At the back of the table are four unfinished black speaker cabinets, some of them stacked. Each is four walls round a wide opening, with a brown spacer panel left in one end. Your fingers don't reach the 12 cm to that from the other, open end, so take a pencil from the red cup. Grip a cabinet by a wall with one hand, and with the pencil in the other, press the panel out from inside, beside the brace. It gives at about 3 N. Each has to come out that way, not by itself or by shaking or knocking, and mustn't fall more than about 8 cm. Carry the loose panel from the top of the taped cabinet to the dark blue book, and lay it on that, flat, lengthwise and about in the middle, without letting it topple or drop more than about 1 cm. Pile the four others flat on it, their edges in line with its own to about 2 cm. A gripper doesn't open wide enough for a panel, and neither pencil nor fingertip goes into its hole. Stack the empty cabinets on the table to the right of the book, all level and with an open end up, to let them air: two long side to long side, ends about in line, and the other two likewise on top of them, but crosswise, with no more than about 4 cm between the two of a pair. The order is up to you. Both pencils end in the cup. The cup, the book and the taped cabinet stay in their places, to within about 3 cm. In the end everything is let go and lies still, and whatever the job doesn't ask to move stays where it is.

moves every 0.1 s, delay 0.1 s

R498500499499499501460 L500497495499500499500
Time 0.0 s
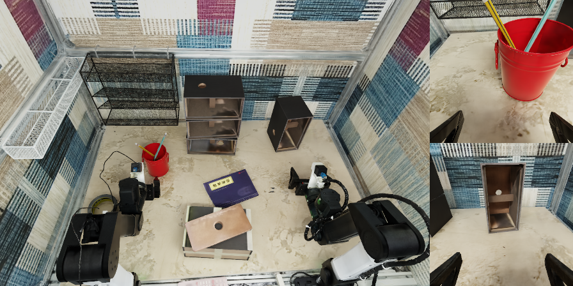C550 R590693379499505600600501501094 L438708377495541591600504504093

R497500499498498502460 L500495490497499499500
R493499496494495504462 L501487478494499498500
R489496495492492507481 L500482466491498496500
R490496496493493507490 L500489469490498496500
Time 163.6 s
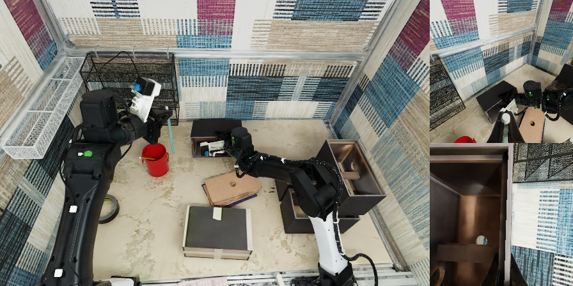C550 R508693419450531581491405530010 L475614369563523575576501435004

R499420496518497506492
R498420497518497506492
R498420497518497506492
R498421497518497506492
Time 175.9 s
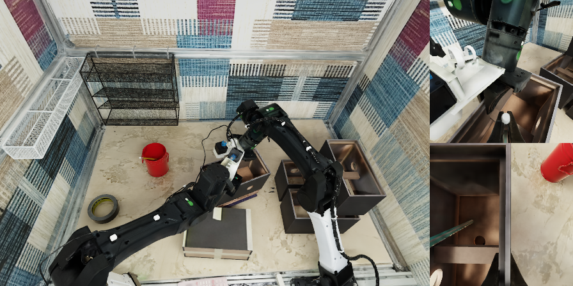C550 R517682375447584488459487590009 L522664363547530583583514447003

R500499498 L499507499
R500499498 L499512499497500503497
R499499498 L498516498496500504497
R499499498 L498521498495500505497
R499499498 L497525497494500506497
R499499498 L496530496492500508497
R498499498 L495534495491500509497
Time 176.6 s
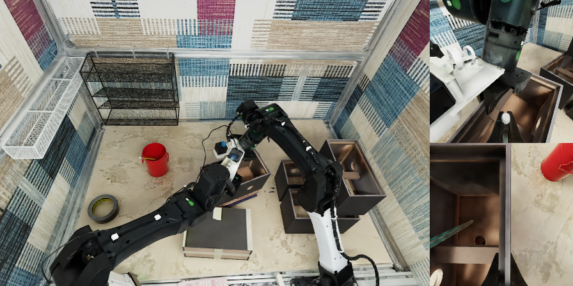C550 R517683375448584488459488590009 L523665363547530583583514447003

R498498498 L495531495492500508497
R499497498 L494534495491500509497
R499497499 L494536494491500509497
R499497499 L494538494490500510497
R499497499 L493541494489500511497
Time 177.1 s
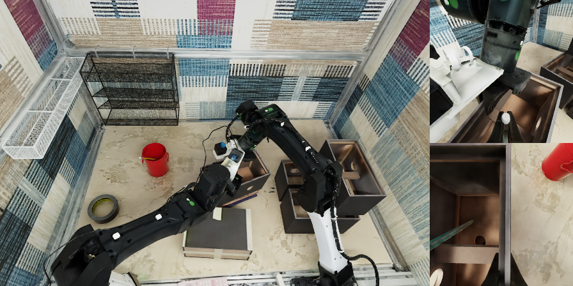C550 R517683375448585488459488590009 L523665363547531583583514447003

R499497499 L493544493488500512497
R498497498 L492546492488500512497
R498497498 L492546492488500513497
R498497498 L491546492488500513497
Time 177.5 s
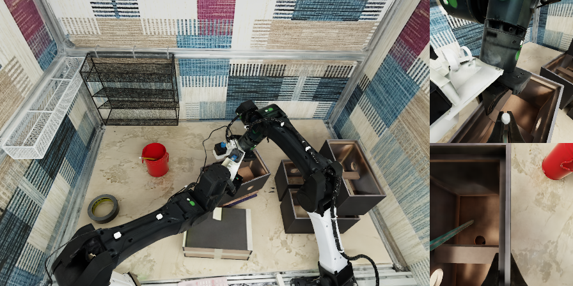C550 R518683375449585488459488590009 L523666363547530583584514447003

R498497498 L491546492488500513497
R498496498 L491545492488500512497
R498496498 L491545492488500512497
R498496498 L491545492488500513497
R498496498 L491545492488500513497
R498496498 L491545492488500513497
R498497498 L491545492488500512497
R498492498 L491545491488500512497
R498488498 L491545491488500513497
R499484499 L491545492488500513497
R499481500 L491546491487500513497
R498484498 L490548491487500514497
R498487497498500503492 L490551490486500514497
